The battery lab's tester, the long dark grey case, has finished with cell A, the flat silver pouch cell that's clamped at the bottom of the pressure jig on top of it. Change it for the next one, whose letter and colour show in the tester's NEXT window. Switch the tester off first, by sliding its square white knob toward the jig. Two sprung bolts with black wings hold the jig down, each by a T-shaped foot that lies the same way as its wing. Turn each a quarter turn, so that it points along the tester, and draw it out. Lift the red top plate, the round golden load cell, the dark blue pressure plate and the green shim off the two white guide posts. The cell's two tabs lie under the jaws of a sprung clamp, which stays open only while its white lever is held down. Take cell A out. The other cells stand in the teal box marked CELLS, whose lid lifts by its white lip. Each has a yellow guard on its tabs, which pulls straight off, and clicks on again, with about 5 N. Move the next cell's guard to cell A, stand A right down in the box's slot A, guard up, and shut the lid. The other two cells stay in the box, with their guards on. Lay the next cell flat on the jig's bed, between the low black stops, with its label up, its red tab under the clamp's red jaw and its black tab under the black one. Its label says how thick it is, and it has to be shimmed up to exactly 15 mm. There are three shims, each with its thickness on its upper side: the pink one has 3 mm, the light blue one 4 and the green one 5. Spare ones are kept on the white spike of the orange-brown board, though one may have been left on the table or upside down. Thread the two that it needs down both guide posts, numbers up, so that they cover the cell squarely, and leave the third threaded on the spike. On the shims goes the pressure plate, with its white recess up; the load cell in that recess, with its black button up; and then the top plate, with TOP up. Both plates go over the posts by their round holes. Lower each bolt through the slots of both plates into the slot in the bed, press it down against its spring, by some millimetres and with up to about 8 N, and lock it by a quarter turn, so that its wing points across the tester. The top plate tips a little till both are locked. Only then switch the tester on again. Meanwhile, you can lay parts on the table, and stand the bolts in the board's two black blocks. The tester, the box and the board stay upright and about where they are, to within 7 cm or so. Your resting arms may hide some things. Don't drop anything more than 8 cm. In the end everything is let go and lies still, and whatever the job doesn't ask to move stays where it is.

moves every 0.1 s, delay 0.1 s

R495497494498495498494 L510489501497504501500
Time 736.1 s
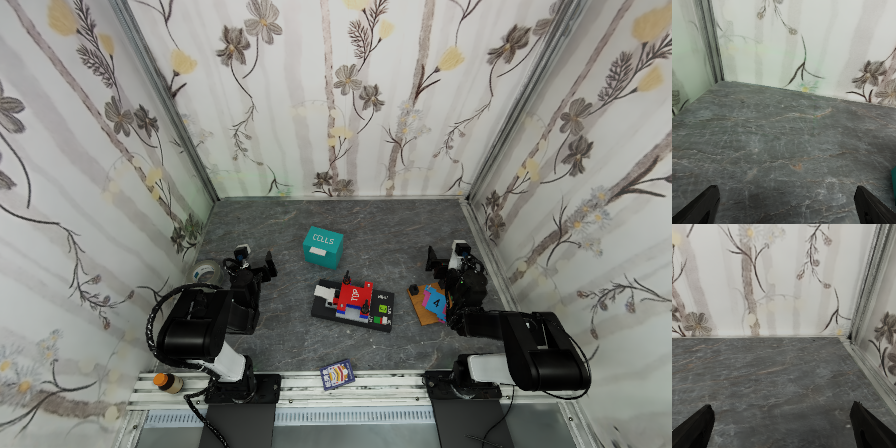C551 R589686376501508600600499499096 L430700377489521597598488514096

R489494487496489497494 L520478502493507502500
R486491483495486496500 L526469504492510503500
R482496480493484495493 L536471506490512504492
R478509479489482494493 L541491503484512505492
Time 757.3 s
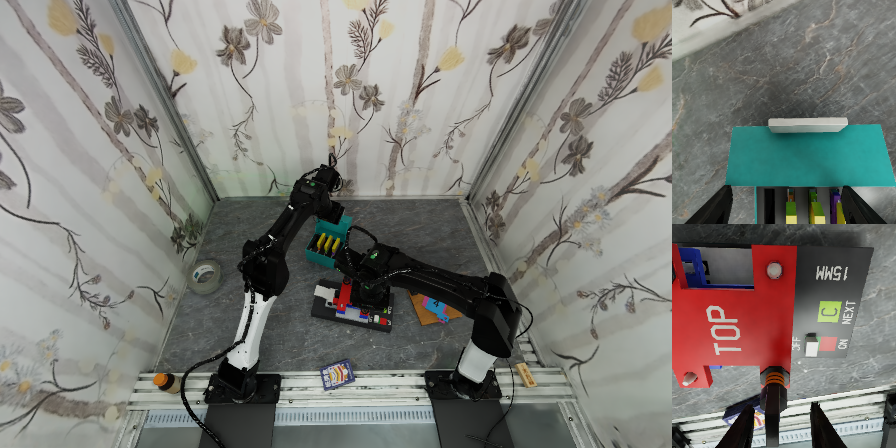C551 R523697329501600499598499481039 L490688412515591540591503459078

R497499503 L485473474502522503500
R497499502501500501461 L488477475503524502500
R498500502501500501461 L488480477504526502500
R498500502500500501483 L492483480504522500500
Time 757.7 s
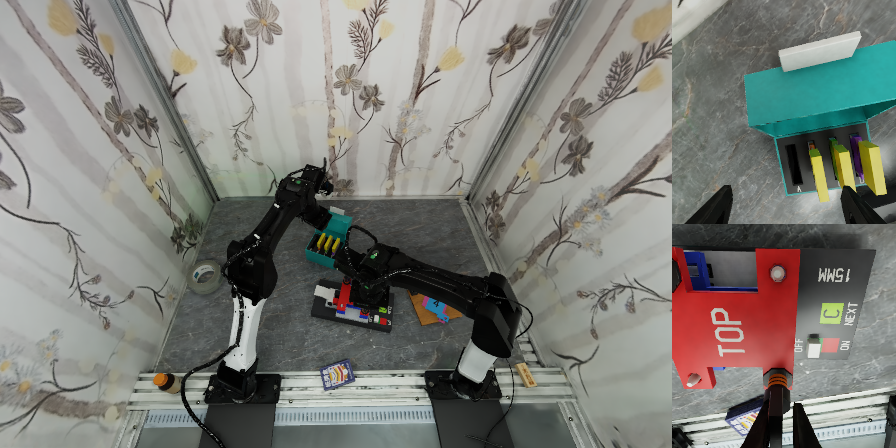C551 R522697329500600500598500481012 L481688403514595530582506442078

R501500503501500500493 L492483484505521500500
R500500502501500500493 L493483487506520499500
R500500502501500500493 L493487486506520499500
R500500502 L498483492507517498500
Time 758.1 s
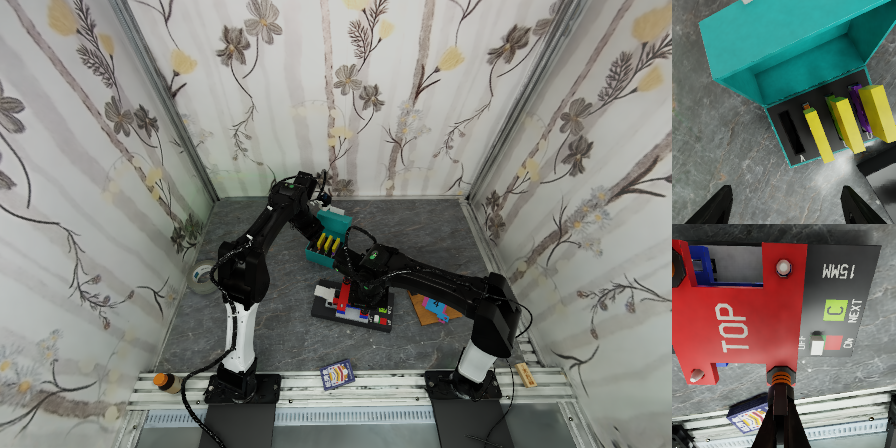C551 R522697329499600500598501481007 L475692394513597520569506427078

R500500502 L502484497508515497500
R500500502 L505485500508514497500
R500500502 L505487499507513497500
L504486501507511496500
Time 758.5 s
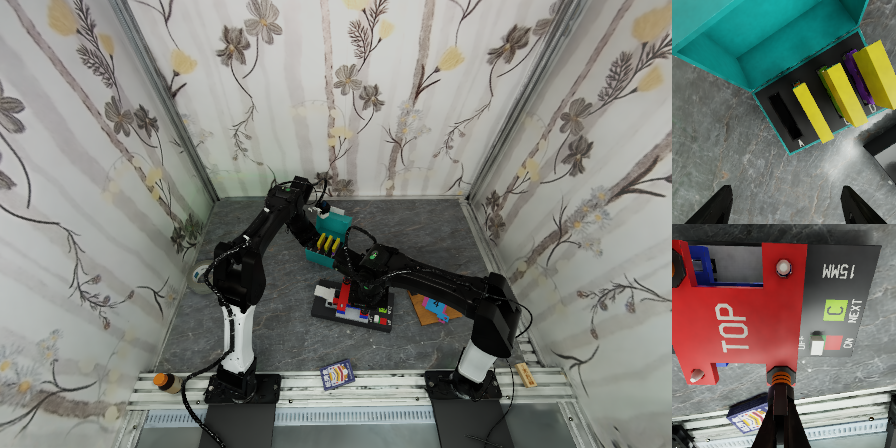C551 R522697329499600500598501481007 L473694392512598517561506421078

L505485502508510496500
L505486501508509496500
L505485501508509496500
L505484502508509496500
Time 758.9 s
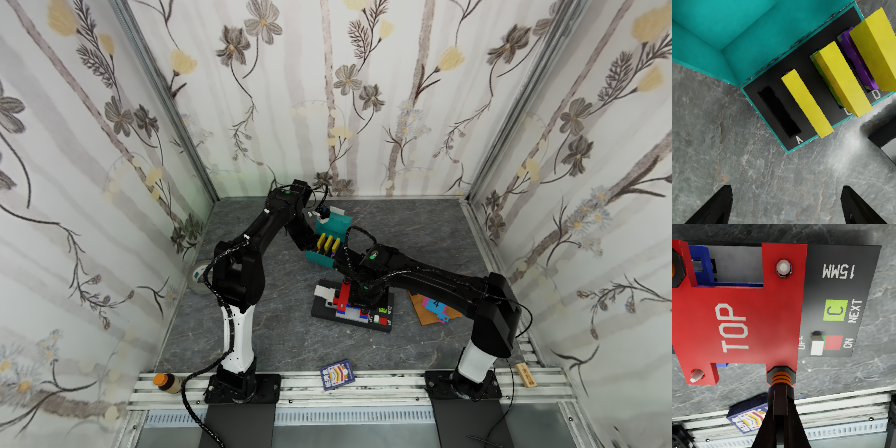C551 R522697329499600500598501481007 L471698390511598514555506416078

L506481504508508495500
L507479505508506495500
L508478505508504494500
L508478504508504494500
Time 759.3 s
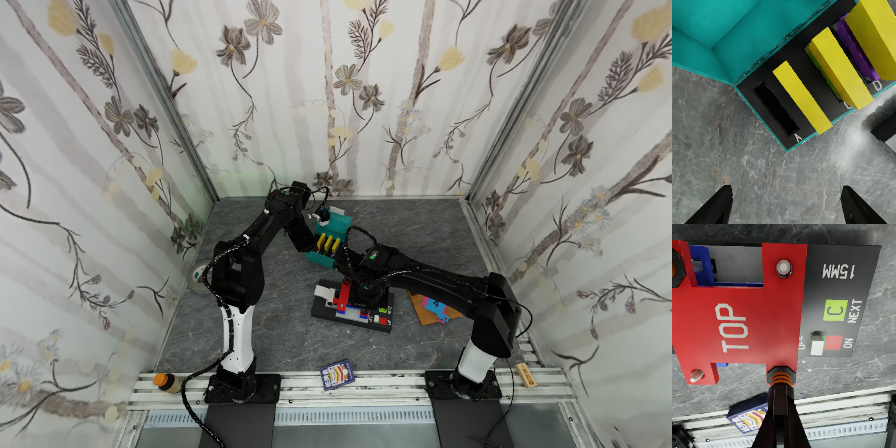C551 R522697329499600500598500481007 L471698390511598514551506415078

L509478504508503494500
L508478504508503494500
L508480504507503495500
L506487503505502496500
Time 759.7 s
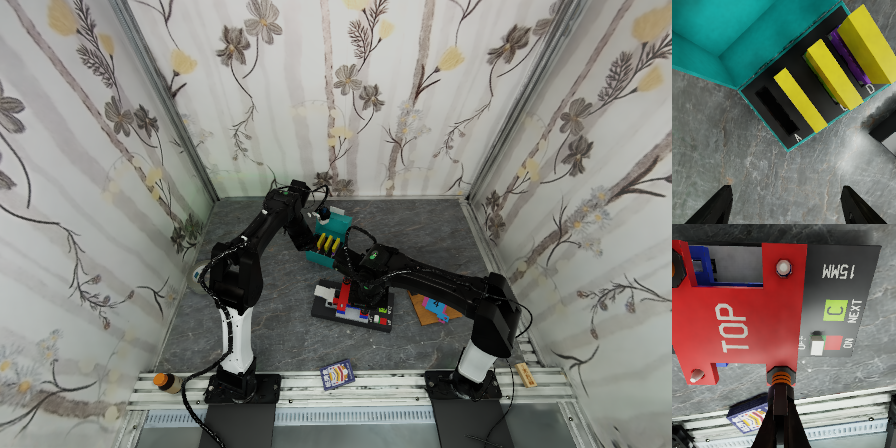C551 R522697329499600500598500481007 L472695391514597518550509414078

L504497502
L502503501
L500504500
L500503500
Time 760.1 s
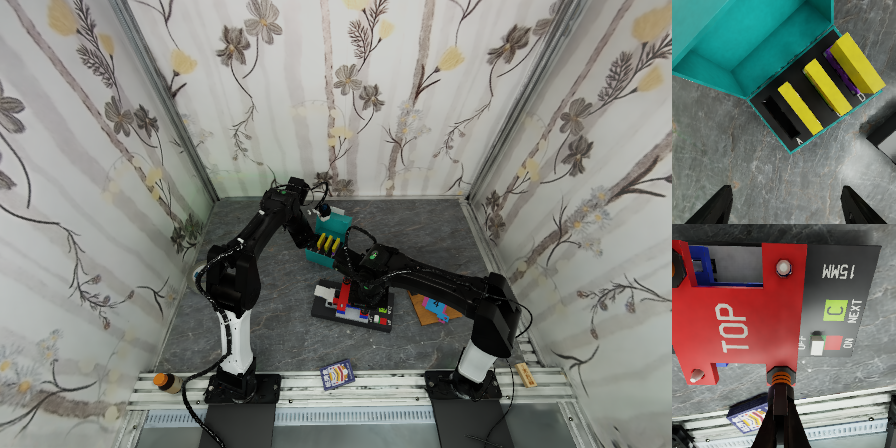C551 R522697329499600500598500481007 L473692392517596521549510414078

L500503500
L500502500
L499502500
L499502500
L499502500
L499502500
L500502500
L499502500
L500502500
R500500501500492500493 L500502500
R501500501501484500493
R501500501501477499493 L499502500
R501500501501473499493 L499502500
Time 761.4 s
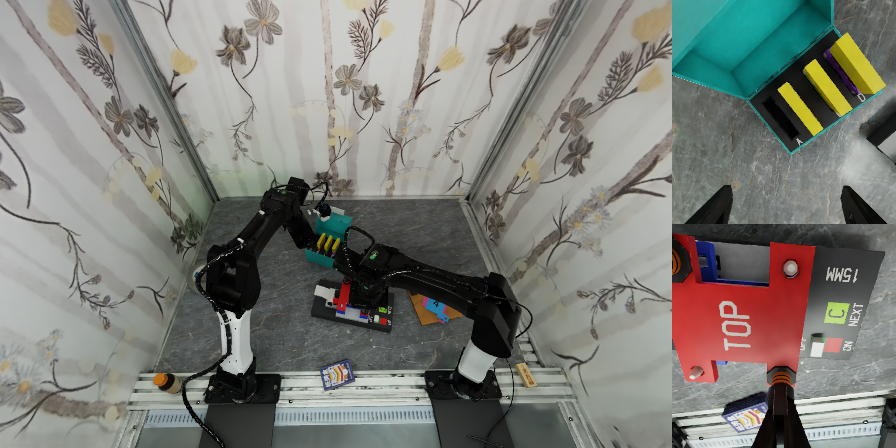C551 R522697329499600500600500491007 L473692392517596521549510414078

R501500501500471499493 L500502500
R501500502500470499493 L500502500
R502500502500470499493
R502500502500470499493
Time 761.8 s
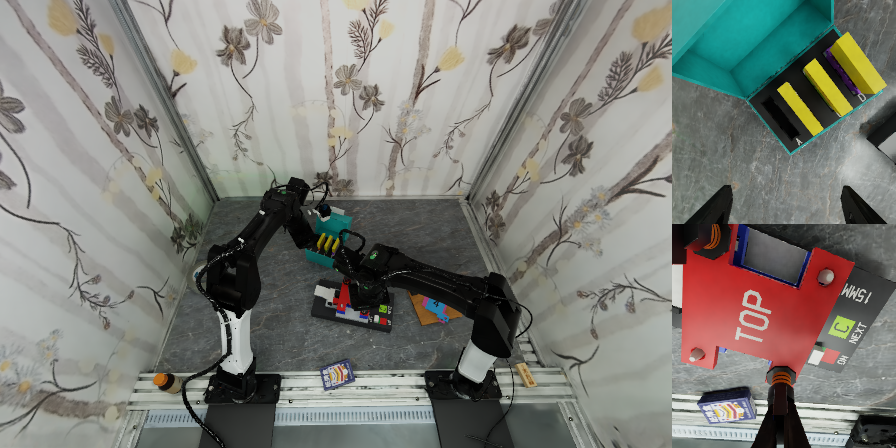C551 R522697329500600500599500515007 L473693392517596521549510414078

R502500502500470499493
R502500502500471499493
R502500502500471498493
R501500502500471498493
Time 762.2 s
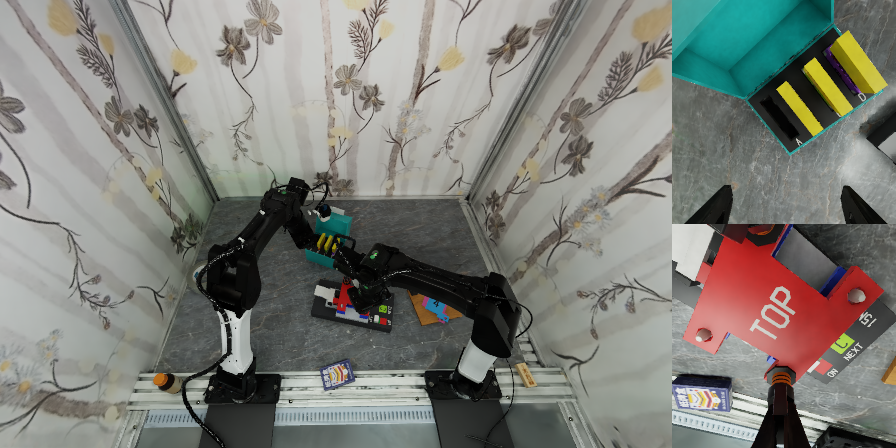C551 R522697329500600500590500545007 L473693391517596521549510414078

R501500502500470498493
R501500502500470498493
R500501502500470498493
R500501502500470498493
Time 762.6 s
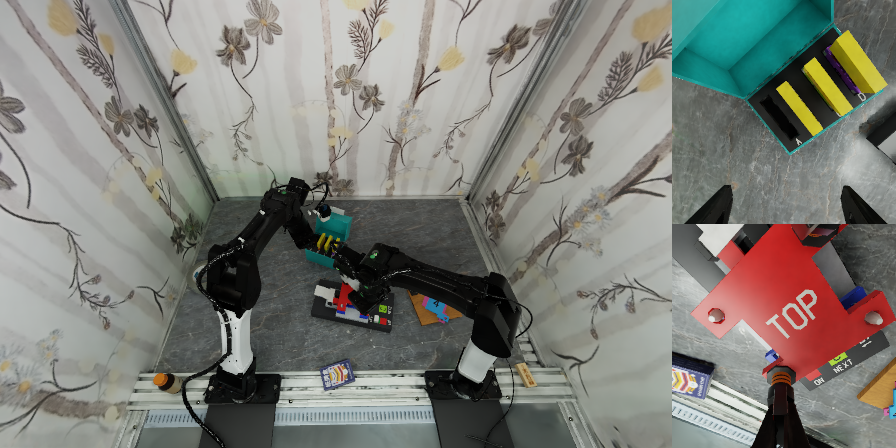C551 R522697330501600500574499567007 L473693391517596520549510414078

R500501502500470498493
R499501502499470498493
R499501503499470498493
R499501502499470498493
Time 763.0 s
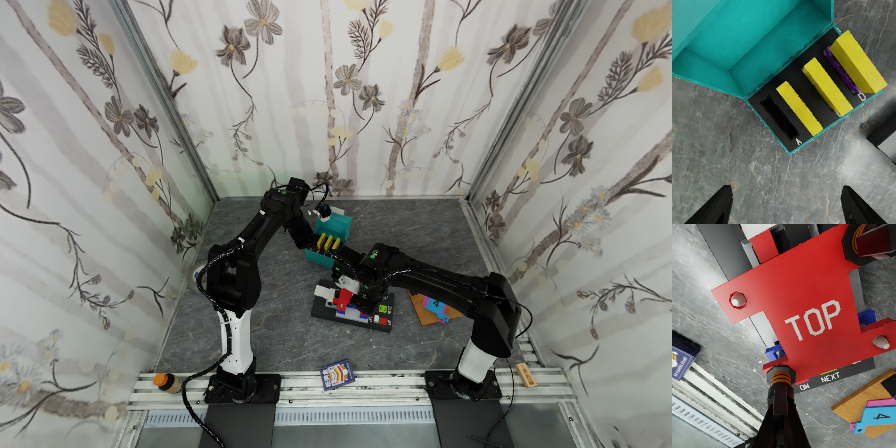C551 R523697330502600500552499585007 L473693391517596520549510414078

R499502502500470498493
R498502502500470499493
R498499502499478499493
R498496502499486499493
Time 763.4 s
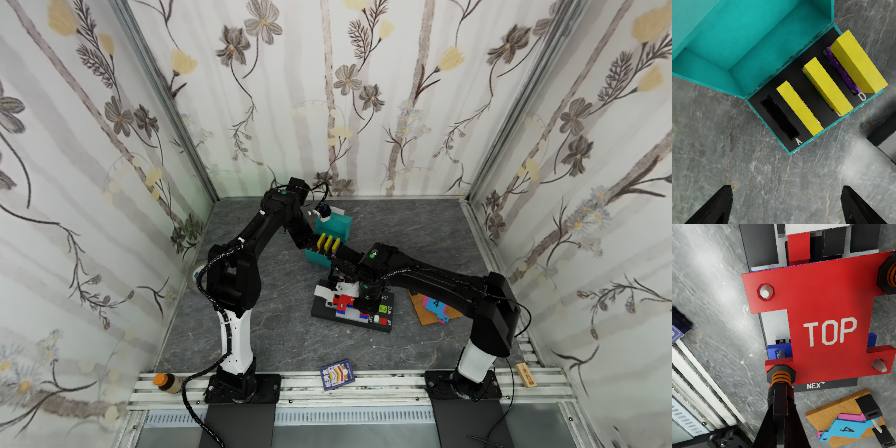C551 R523697330502600501528498596007 L473693391517596521549510414078

R498496501499492499493
R498497501499496500493
R499498501
R498498501
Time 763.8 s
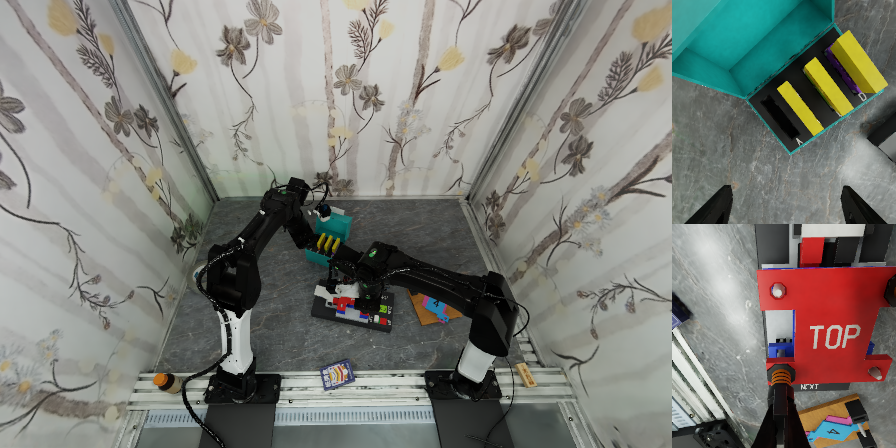C551 R523696330503600501522499598007 L473693392517596521549510414078

R498498501
R498498501
R499499501
hold
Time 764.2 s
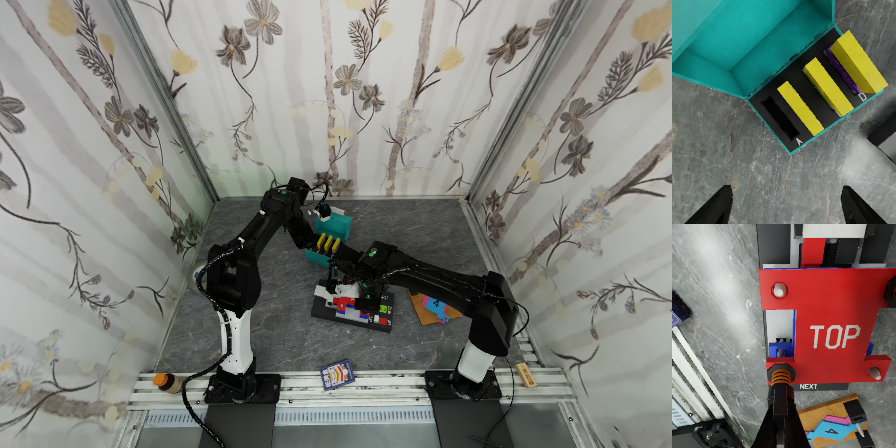C551 R523696330503600501521499598007 L473693392517596521549510414078

hold
hold
hold
hold
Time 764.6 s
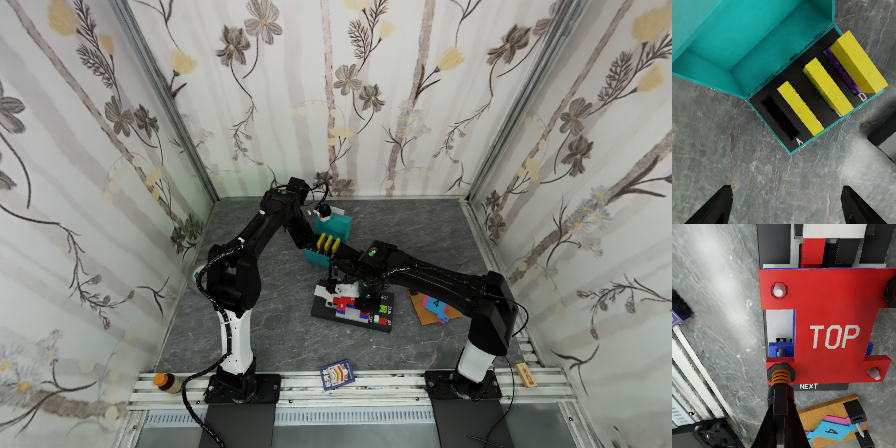C551 R523696331503600500521499598007 L473693392517596521549510414078

hold
R500497499
R502495499
R502492499
R502489499
R502488498
R502488498
R502488498
